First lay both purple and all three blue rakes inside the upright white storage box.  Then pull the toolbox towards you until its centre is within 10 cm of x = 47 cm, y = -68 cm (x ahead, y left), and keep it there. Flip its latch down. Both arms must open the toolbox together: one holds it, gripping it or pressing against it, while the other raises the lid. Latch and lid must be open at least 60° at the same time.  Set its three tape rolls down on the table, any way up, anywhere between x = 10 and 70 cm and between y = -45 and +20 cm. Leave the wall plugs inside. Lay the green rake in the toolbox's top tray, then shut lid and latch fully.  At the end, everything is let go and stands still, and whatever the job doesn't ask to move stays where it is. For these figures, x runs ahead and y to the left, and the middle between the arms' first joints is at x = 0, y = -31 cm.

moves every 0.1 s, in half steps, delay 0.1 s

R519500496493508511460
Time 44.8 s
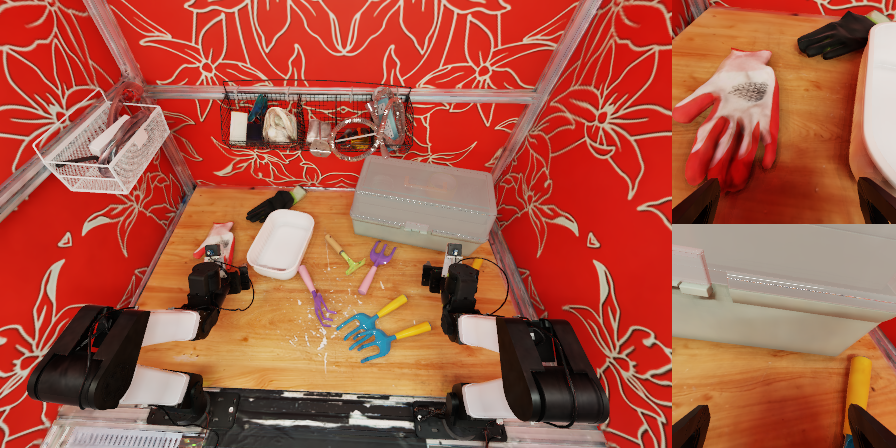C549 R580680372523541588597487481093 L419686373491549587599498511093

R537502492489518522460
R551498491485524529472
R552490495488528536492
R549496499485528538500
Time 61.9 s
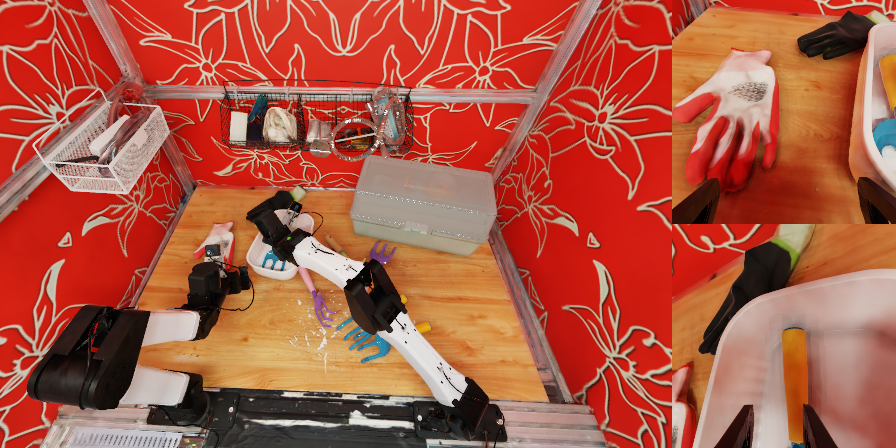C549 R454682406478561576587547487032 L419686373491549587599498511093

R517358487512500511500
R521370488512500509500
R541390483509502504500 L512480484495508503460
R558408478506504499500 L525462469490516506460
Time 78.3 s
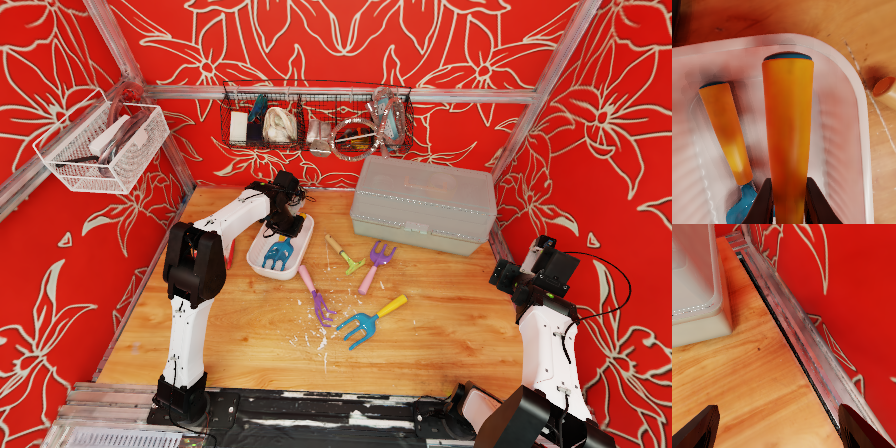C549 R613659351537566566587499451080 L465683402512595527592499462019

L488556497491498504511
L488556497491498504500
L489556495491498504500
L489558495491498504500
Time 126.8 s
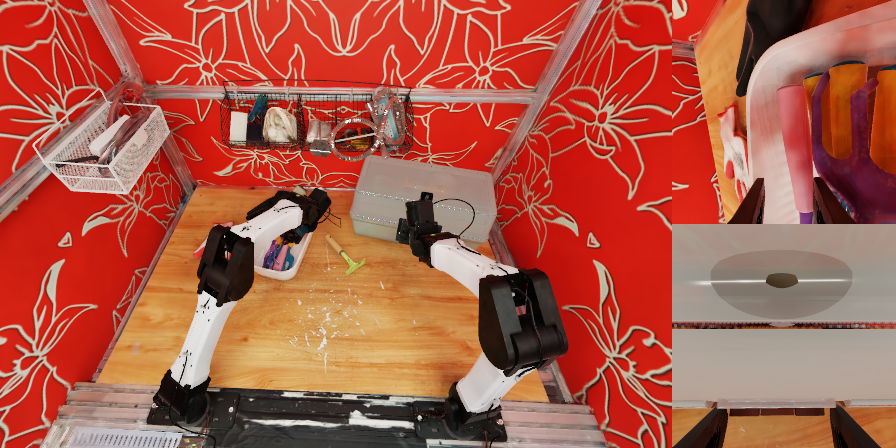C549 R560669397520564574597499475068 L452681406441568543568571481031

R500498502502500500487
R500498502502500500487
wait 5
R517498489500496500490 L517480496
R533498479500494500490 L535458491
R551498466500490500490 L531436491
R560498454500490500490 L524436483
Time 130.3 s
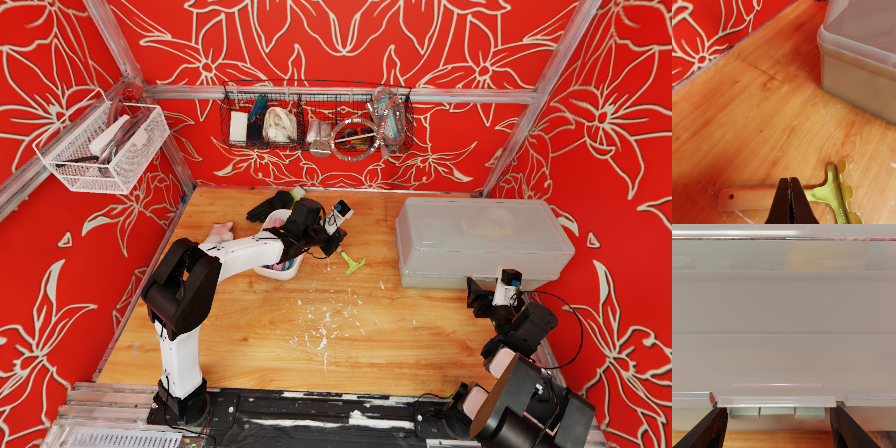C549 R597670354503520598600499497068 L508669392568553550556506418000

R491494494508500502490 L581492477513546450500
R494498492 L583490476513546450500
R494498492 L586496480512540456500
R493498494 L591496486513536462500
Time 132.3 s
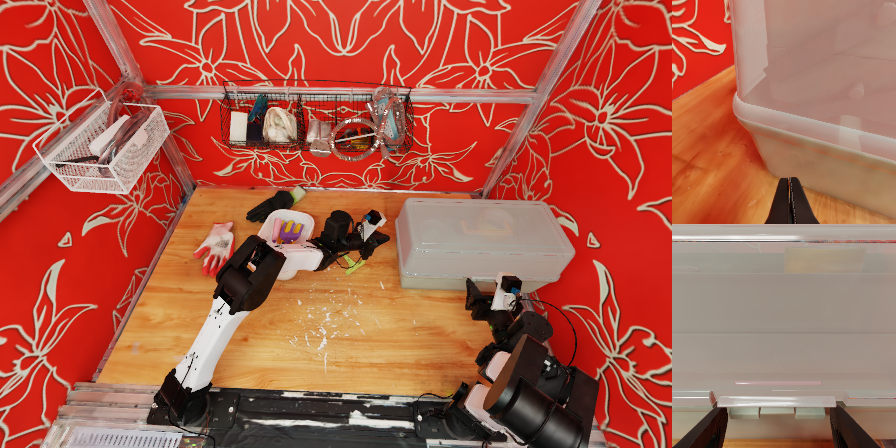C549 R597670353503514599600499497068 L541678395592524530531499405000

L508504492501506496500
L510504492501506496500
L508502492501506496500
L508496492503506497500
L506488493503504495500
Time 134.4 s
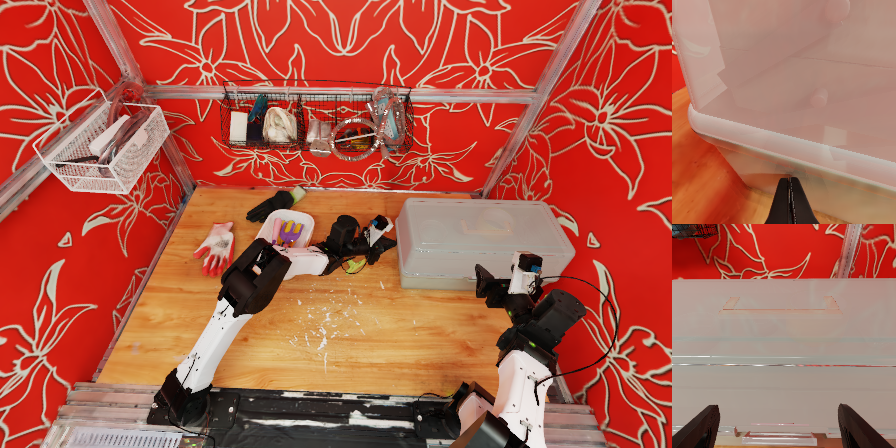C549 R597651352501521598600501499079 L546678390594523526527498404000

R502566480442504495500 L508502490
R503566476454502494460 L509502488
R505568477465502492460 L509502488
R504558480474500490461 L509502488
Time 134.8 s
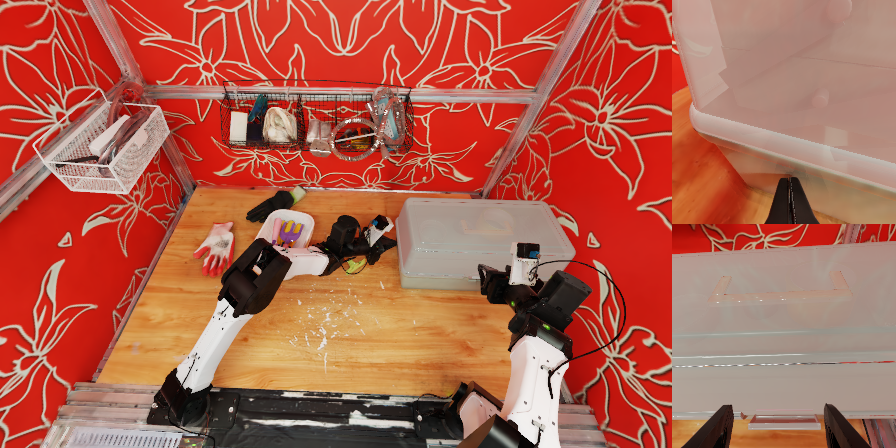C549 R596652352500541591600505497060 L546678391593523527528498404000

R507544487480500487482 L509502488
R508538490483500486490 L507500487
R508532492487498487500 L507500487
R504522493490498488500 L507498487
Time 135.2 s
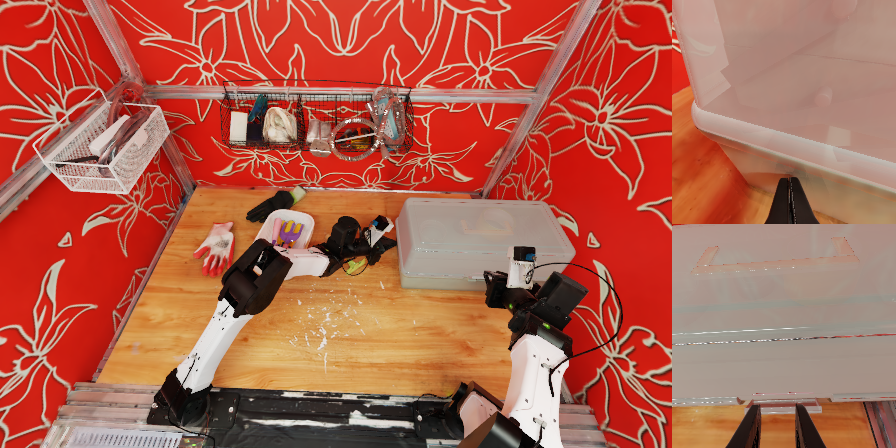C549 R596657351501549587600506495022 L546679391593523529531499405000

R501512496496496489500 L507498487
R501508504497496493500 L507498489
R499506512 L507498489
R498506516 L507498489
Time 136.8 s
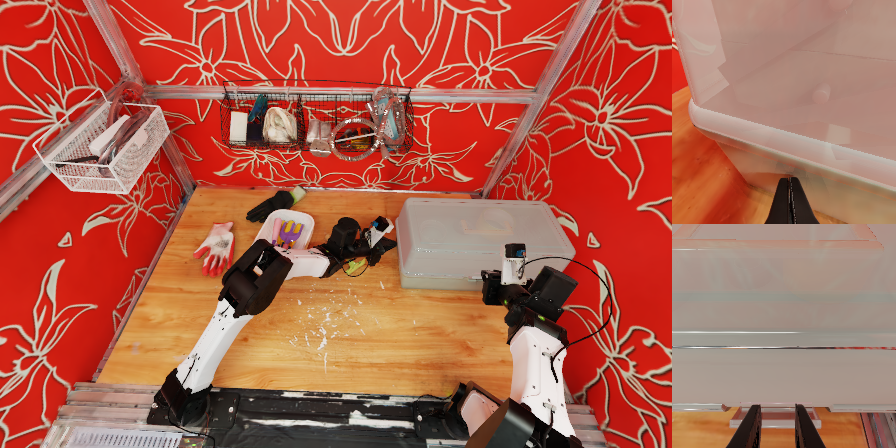C549 R597661354503552585600499497022 L546679390593523530531499405000

L503496495
R498504498 L503496495
R498504498 L503496495
R498504498 L503496495
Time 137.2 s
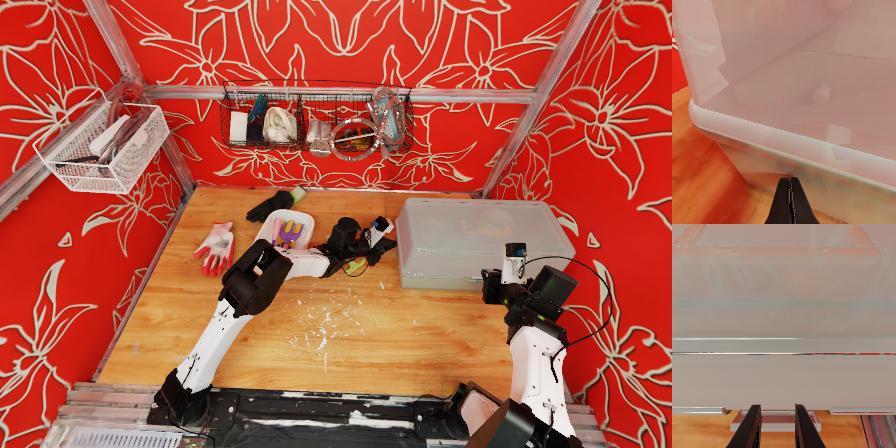C549 R597660354503551586600500497022 L546679390593523530531499405000

R498504498 L503496495
R498504498 L503496495
R498504498 L503496495
L503496495
L503496495
L503496495
L503496495
R498508502 L508496490
R497514503500502502500 L511496486
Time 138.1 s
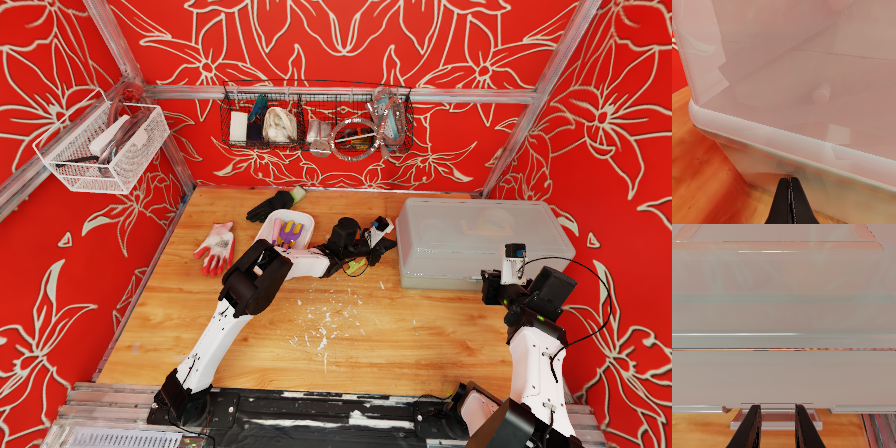C549 R597661354503552586600500497022 L546679390593523530531499405000

R499522504 L511496486
R501522506 L511496486
R504520501504502499500 L511496486
R505518495506502499500 L511494488
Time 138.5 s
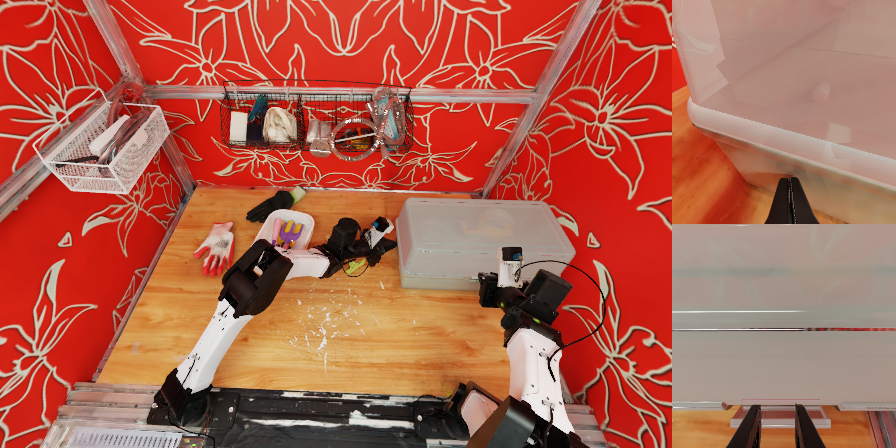C549 R596664354503551586600500497022 L546679390593523530531499405000

R503522486506502499500 L511494488
R500526480506502501500 L511494488
R501530478505504503500 L511494488
R500532480505502505500 L511494488
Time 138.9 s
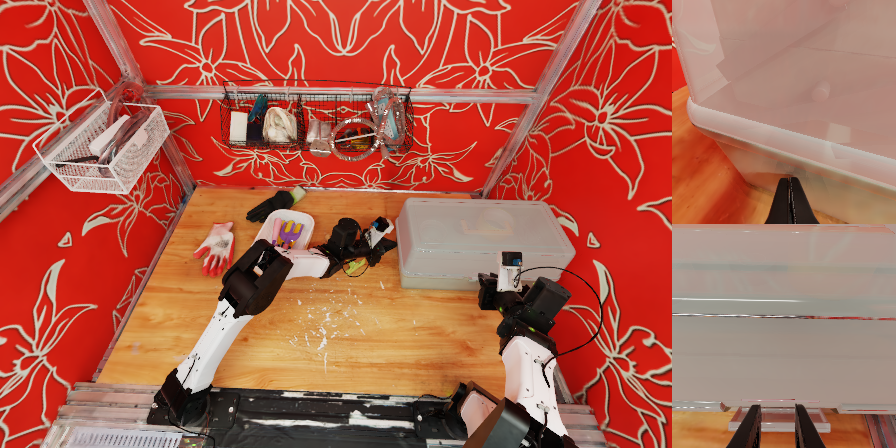C549 R596664353503544590600498498022 L546679390593523530531499405000

R500532482505502505500 L511494488
R500534484507502506500 L511494488
R499534485507504506500 L511494488
R499532487507504506500 L511494488
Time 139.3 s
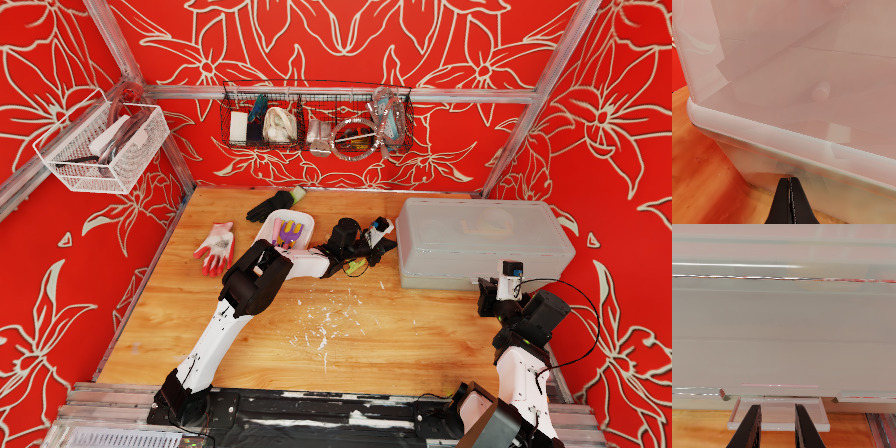C549 R596666351503538593600498498022 L546679390593523530531499405000

R500524492509502506500 L511494488
R501520494511502505500 L511494488
R502512500514502503500 L511494488
R502508502514502503500 L511494488
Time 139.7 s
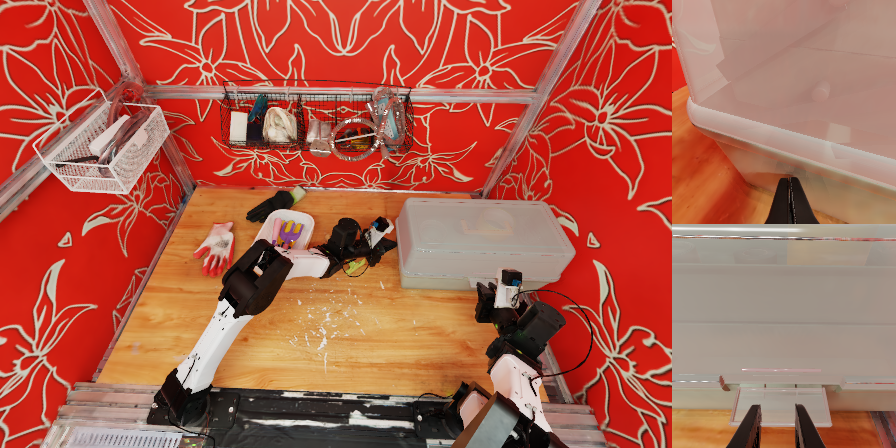C549 R596669350504531595600498497022 L546679390593523530531499405000

R503502505514502503500 L511494488
R503496507516502504500 L511494488
R503494507516502504500 L511494488
R505490507516502502500 L511494488
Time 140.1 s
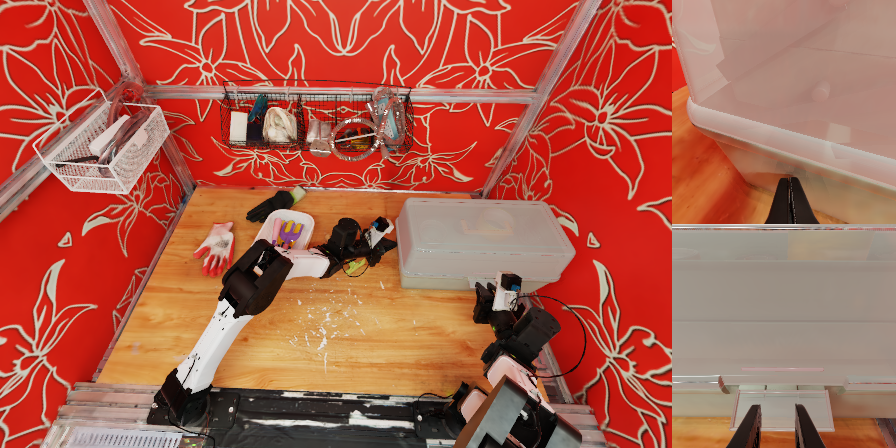C549 R596670351503525597600500497022 L546679390593523530531499405000

R505490507512502501500 L511494488
R503490505508502500500 L511494488
R503490503 L511494488
R506492501 L511494488
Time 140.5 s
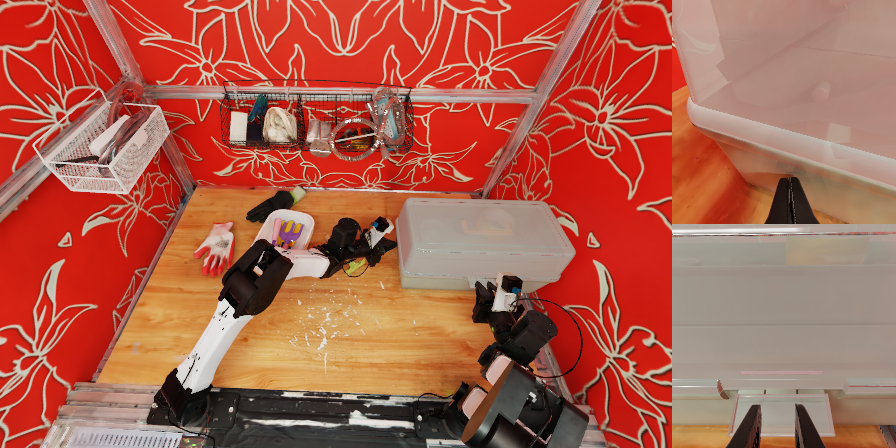C549 R596670351503520598600500497022 L546679390593523530531499405000

R506494501 L511494488
R504496501 L511494488
R504498501 L511494488
L511494488
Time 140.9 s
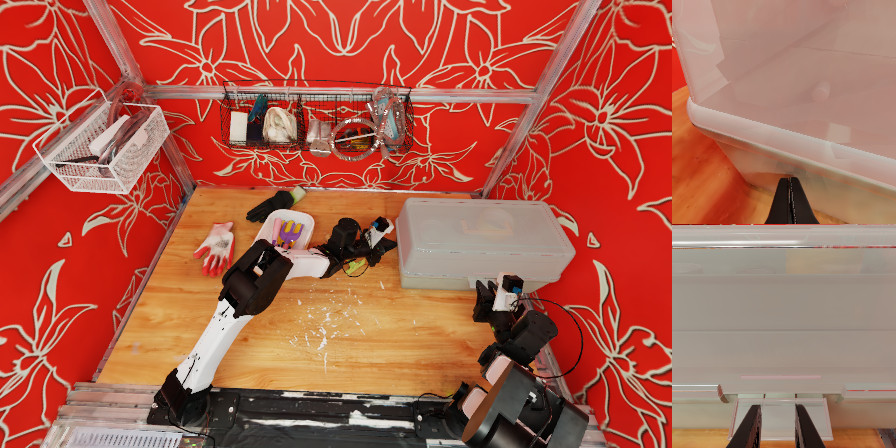C549 R596669351503519598600500496022 L546679390593523530531499405000

L511494488
L511494488
L511494488
L511494488
L511494488
R502502511 L511494488
R504502519502500500500 L511494488
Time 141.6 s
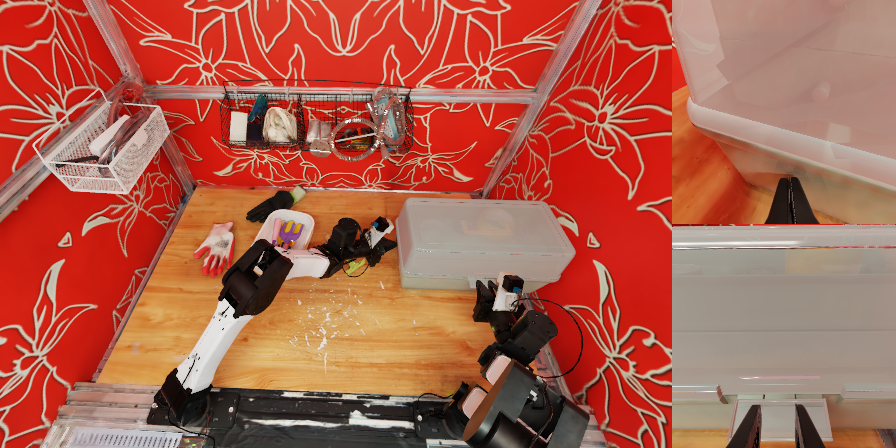C549 R596669351504519598600500496022 L546679390593523530531499405000

R505498524 L511494488
R504488526 L511494488
R506476520 L511494488
R506468518 L511494488
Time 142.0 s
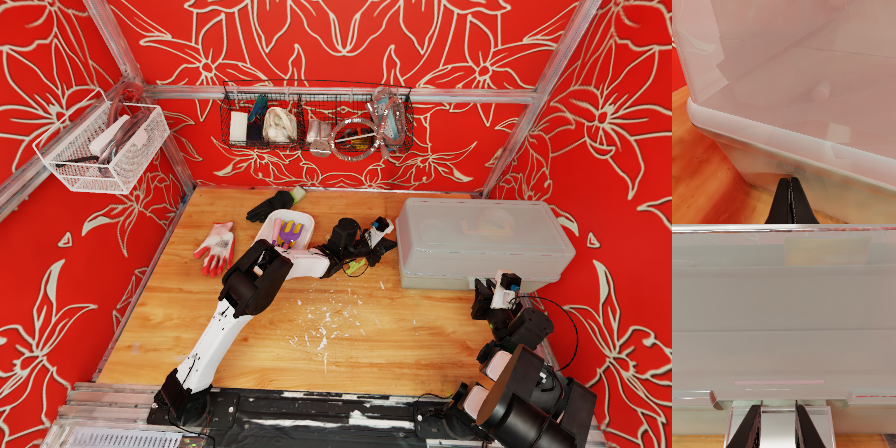C549 R596670354503519598600501496022 L546679390593523530531499405000

R507462514500502500500 L511494488
R505456515496502499500 L511494488
R505452515494500499500 L511494488
R506442520495500497500 L511494488
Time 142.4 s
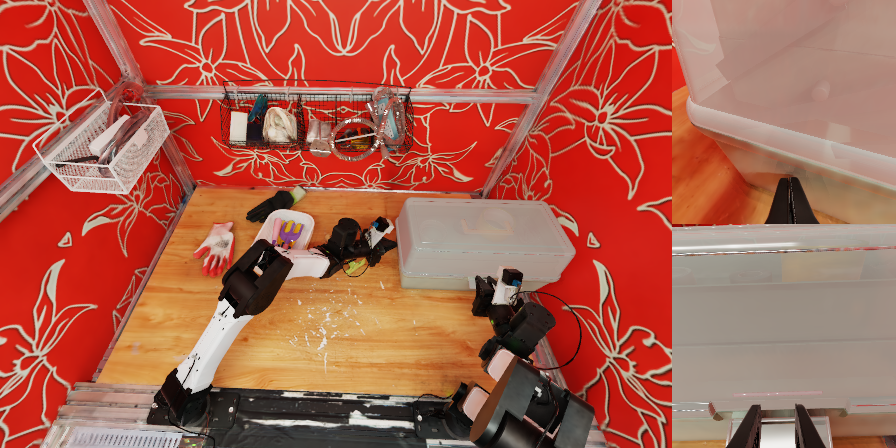C549 R597668355504522598600503495022 L546680390593523530531498405000

R505434522495498495500 L511492488
R505432524494498492500 L510492490
R505430524492498492500 L508490490
R503428525490498492500 L508488492
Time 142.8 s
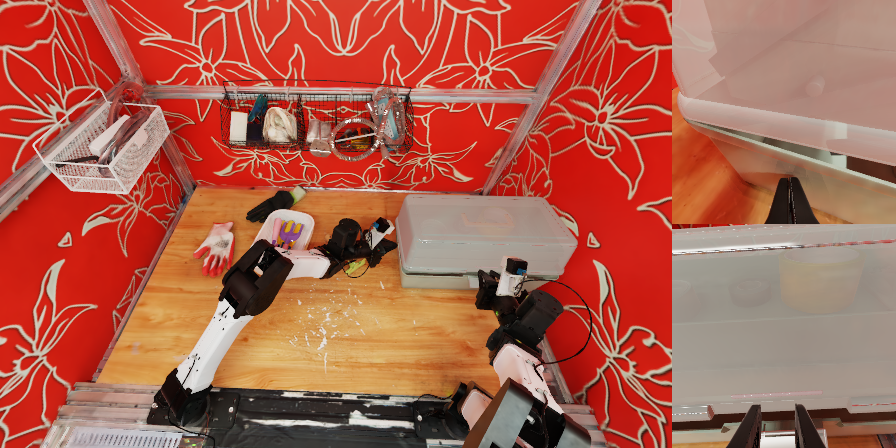C549 R597664356504527596600504495022 L546680390592524530531498405000

R503424525488498491500 L508488492
R503422525488498491500 L508486492
R502420527488498491500 L508486492503504497500
R504422530485498493500 L508484492503504497500
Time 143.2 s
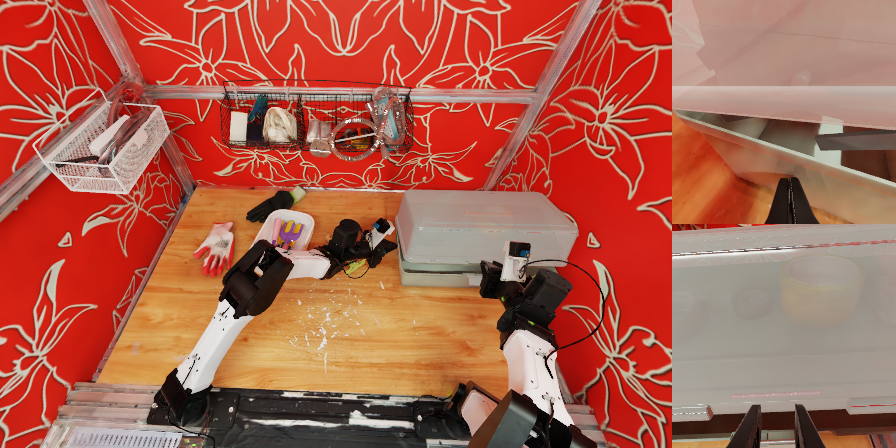C549 R597657359503536593600504495022 L546681390592525530532498405000

R503428531483498492500 L508484494503504497500
R503432531483498494500 L508484494503504497500
R503434531483500494500 L508484494503504495500
R503434533483500494500 L508482494503504495500
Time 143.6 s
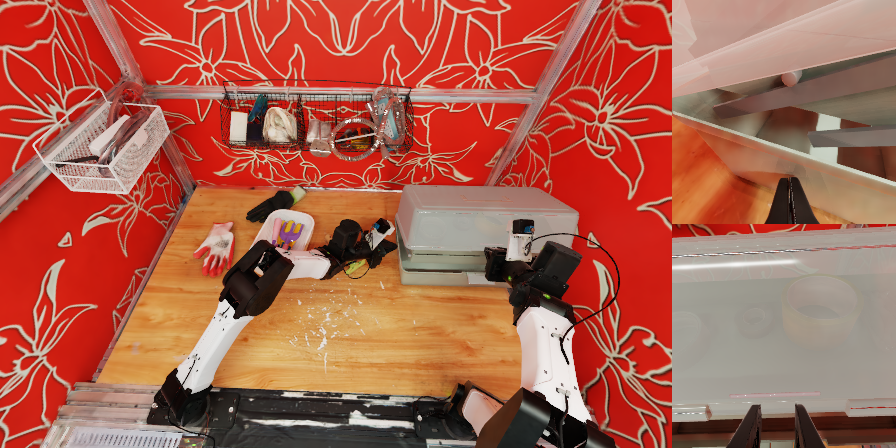C549 R598648364503548588600504495022 L546681390592525530532498405000

R502434537485498493500 L507484495503504495500
R501432541485498493500 L508482494505504495500
R503434544485498495500 L507482495505504495500
R502434546485498495500 L507484495505504495500
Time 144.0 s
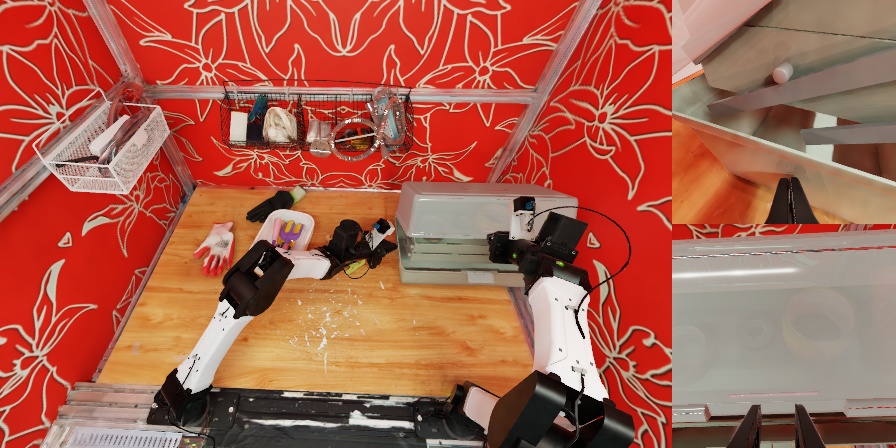C549 R598641369503558581600503495022 L546681389592525530532497405000

R502438548487498495500 L507482495505504495500
R502444548487498495500 L507482495505504495500
R502450548487498495500 L507482495505504495500
R502456548486500497500 L507482497505502495500
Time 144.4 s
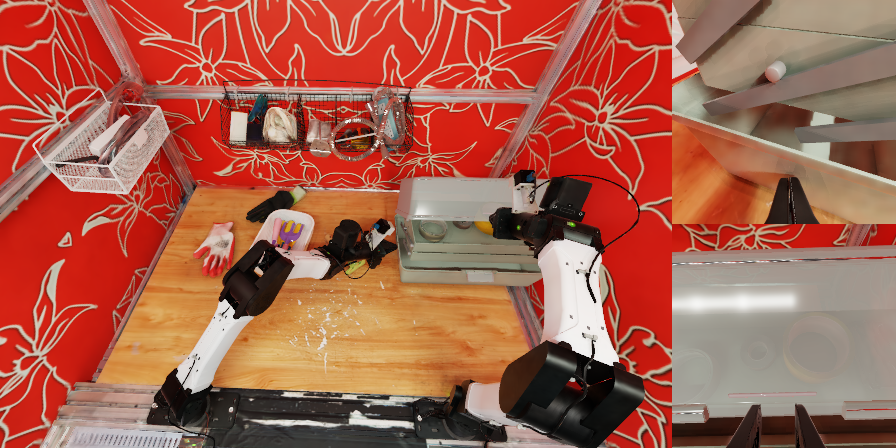C549 R598632376502565576600502495022 L546681389592525530531497405000

R499472531490500498500 L507482497505502495500
R499488514494500499500 L507482497505502495500
L506482499505502495500
L507482497505502495500
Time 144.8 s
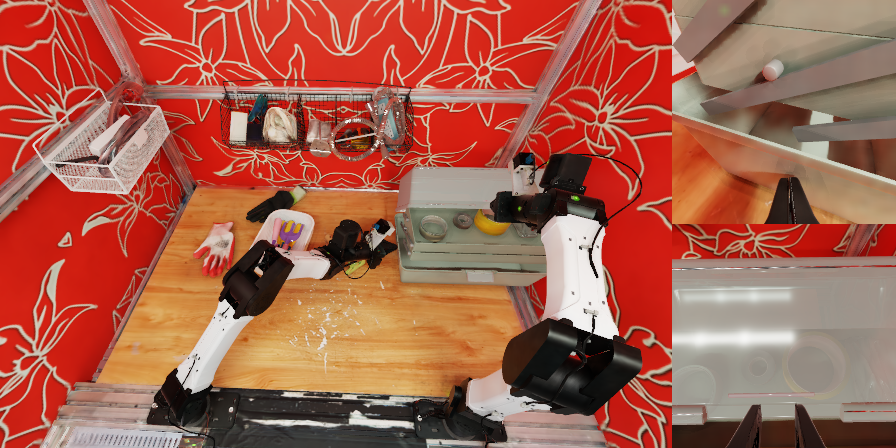C549 R599628381503568574600500496022 L546681389592525529531497405000

L507482497505502495500
L506482499505502495500
L506482499505502495500
L506482499505502495500
L506482499505502495500
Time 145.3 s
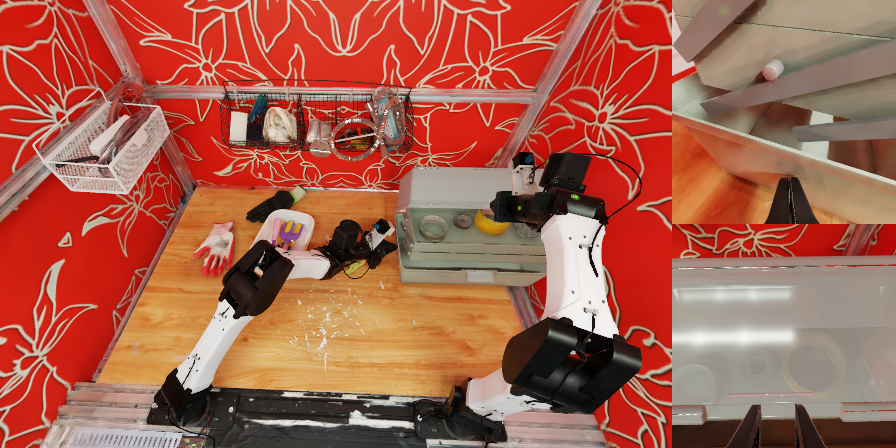C549 R599628381503568573600500496022 L546681389592525529531497405000

L507482497505502495500
L507482497505502495500
L506482499505502495500
L506482499505502495500
R498500508 L506482499505502495500
R498502516498498500500 L506482499505502495500
R498500526 L506482499505502495500
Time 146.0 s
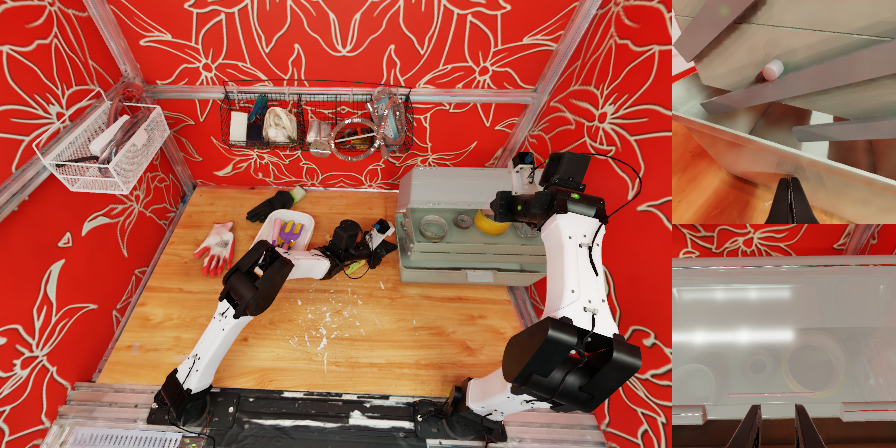C549 R599628381503569572600500495022 L546681389592525529531497405000

R498498536 L506482499505502495500
R500494547506496499500 L507482497505502495500
R501494549508498500500 L506482499505502495500
R500496553508498502500 L506482499505502495500
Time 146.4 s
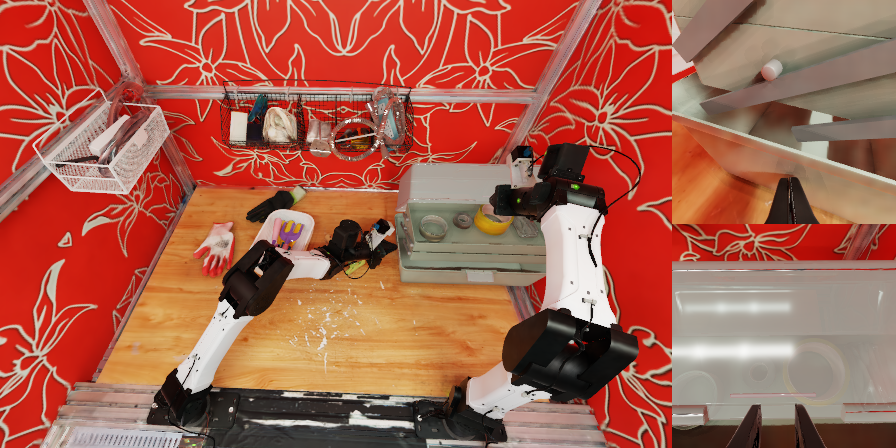C549 R599625385503569572600499496022 L546681389592525529531497405000

R501496558508498502500 L506482499505502497500
R501500558508498502500 L506482499505502497500
R502504554506500501500 L506482499505502497500
R504506554506500501500 L506482499505500497500
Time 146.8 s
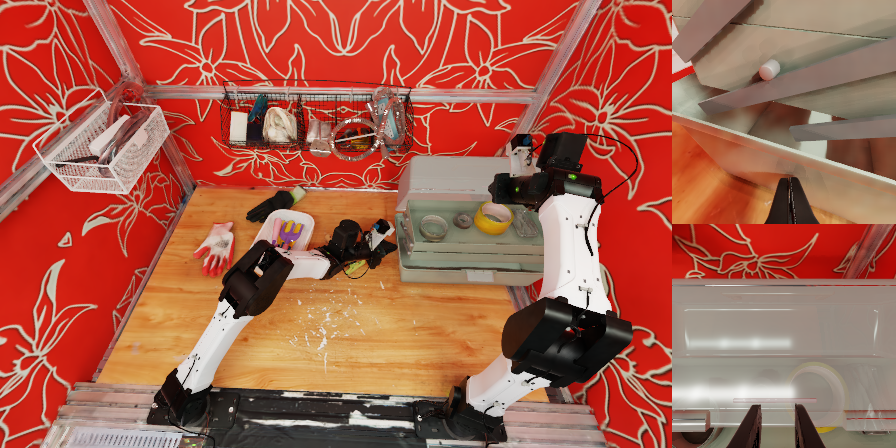C549 R598622391503565576600499497022 L546681389592525529530497405000

R505508559506500501500 L508484500505500497500
R505510559506500501500 L506482501505500497500
R508512557506502501500 L508482502505500495500
R510514558506502501500 L506482501505500495500
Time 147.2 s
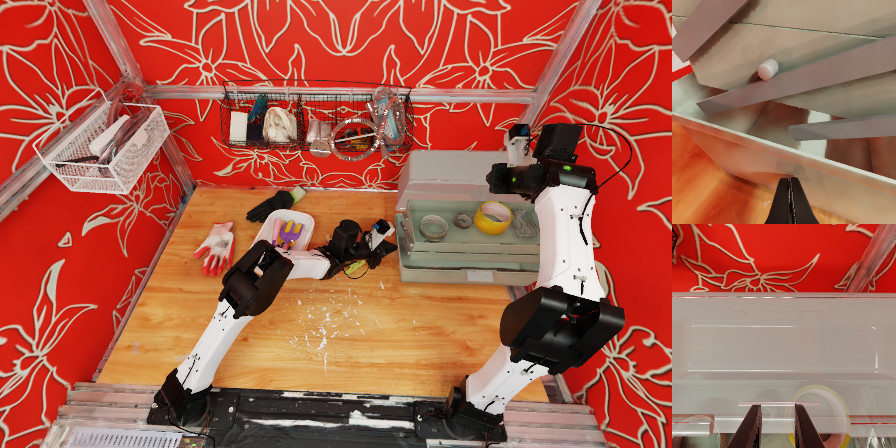C549 R598619397502562578600499498022 L546681389592525529530497405000

R510516556506502501500 L506482501505500495500
R512518556506502501500 L505482503505500495500
R514520556 L507482504505500497500
R514508546 L507482504505500497500
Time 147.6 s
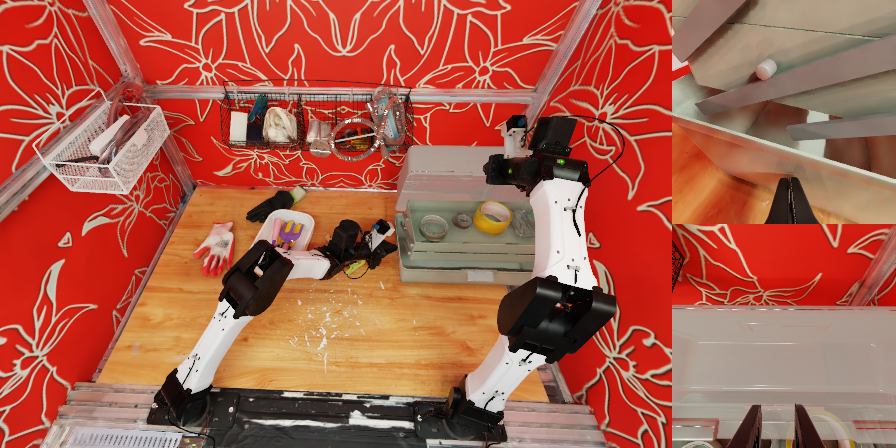C549 R597617405501558581600500499021 L546681388593525528530497405000

R512492529 L507482504505498497500
R511484525 L507482504505498497500
R505470505 L507482504505498497500
R504470493 L507482504505498497500
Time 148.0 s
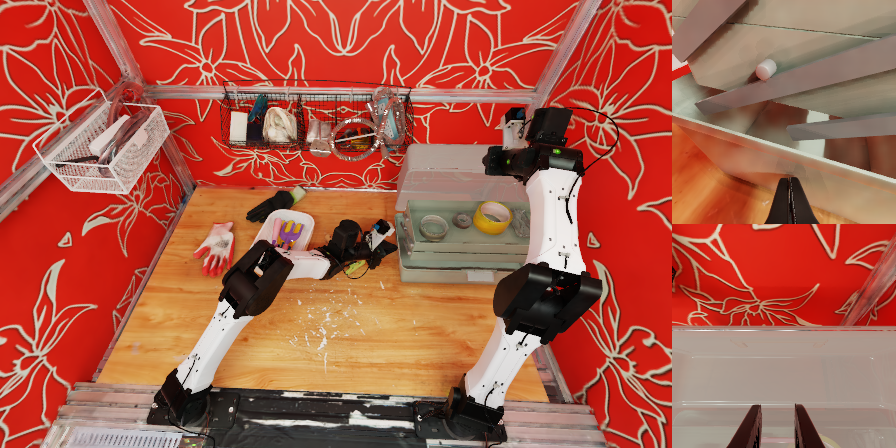C549 R599615411502558582600500498021 L546681388593525528530497405000

R501484488 L507482504505498497500
R501506488 L507482504505498497500
R502510492 L507482504505498497500
R503506497 L507482504505498497500
